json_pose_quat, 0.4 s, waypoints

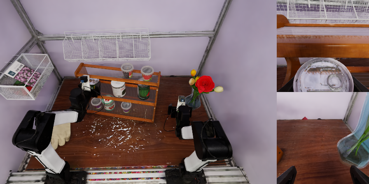R 383 -331 105, 93 -16 -34, -15 -99 7, 92. L 488 203 222, 98 -19 -4, -19 -98 0, 72. Camera -143 -65 871, 65 -1 -76, -2 -100 0
{"right": {"position": [0.383, -0.331, 0.105], "rotation": [0.070, 0.818, -0.043, 0.569], "gripper": 0.092}, "left": {"position": [0.488, 0.203, 0.222], "rotation": [0.068, 0.719, -0.069, 0.689], "gripper": 0.072}}

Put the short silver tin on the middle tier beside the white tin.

{"left": {"position": [0.491, 0.203, 0.211], "rotation": [0.069, 0.715, -0.067, 0.693], "gripper": 0.067}}
